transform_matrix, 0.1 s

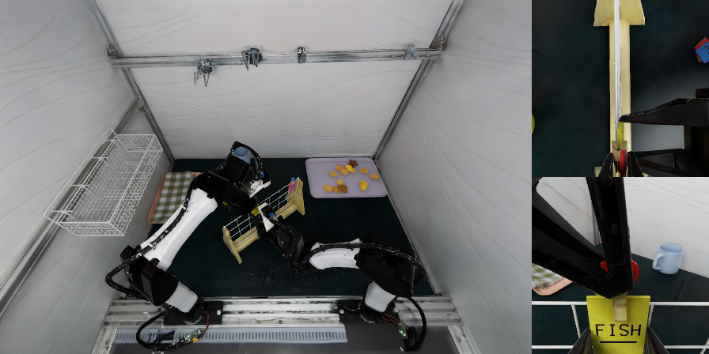R 289 77 190, 79 60 -8, 61 -79 1, 36. L 296 90 246, 30 -38 -88, -80 -60 -1, 9. Camera -121 33 895, 64 1 -77, -1 -100 -2
right matrix: 0.063 0.607 0.793 0.289 0.055 -0.795 0.604 0.077 0.997 0.006 -0.083 0.190; gripper: 0.036
left matrix: 0.521 -0.799 0.299 0.296 -0.703 -0.601 -0.381 0.090 0.484 -0.012 -0.875 0.246; gripper: 0.009

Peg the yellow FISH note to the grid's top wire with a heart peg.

right gripper: 0.025
left matrix: 0.522 -0.799 0.299 0.296 -0.703 -0.601 -0.381 0.091 0.484 -0.012 -0.875 0.246; gripper: 0.019
